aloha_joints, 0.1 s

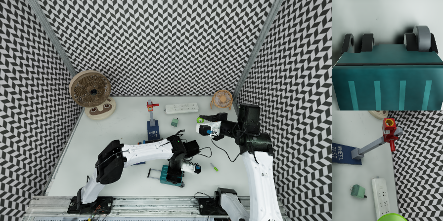R joints -7 56 69 -51 -50 -89, 260 -202 348, 58 70 -41, 63 -7 77, 29. L joints -69 127 106 -69 6 32, 137 -99 78, -11 -4 -99, -98 19 10, 92. Camera -114 -60 871, 64 1 -77, 1 -100 -1
[-1.202, 2.217, 1.845, -1.213, 0.107, 0.554, 1.00, -0.126, 0.979, 1.207, -0.891, -0.877, -1.555, 0.32]

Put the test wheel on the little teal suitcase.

[-1.202, 2.217, 1.845, -1.213, 0.107, 0.554, 1.00, -0.232, 0.990, 1.162, -0.990, -0.858, -1.578, 0.17]
